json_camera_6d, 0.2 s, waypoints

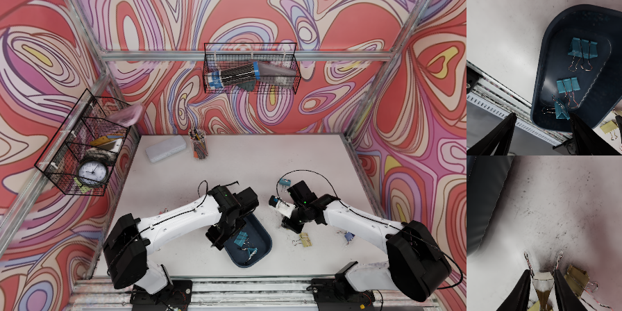R 207 257 871, -27 44 85, 52 -68 52, 30. L -22 276 759, 0 64 77, 71 -54 45, 69. Camera 884, 0 -64 -77
{"right": {"position": [0.207, 0.257, 0.871], "rotation": [-0.808, -0.587, 0.050, 0.524, -0.677, 0.517], "gripper": 0.030}, "left": {"position": [-0.022, 0.276, 0.759], "rotation": [-0.703, -0.545, 0.456, 0.711, -0.537, 0.454], "gripper": 0.069}}

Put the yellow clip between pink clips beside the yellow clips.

{"right": {"position": [0.207, 0.257, 0.871], "rotation": [-0.808, -0.587, 0.050, 0.524, -0.677, 0.517], "gripper": 0.057}, "left": {"position": [-0.029, 0.273, 0.764], "rotation": [-0.696, -0.552, 0.460, 0.718, -0.537, 0.443], "gripper": 0.069}}
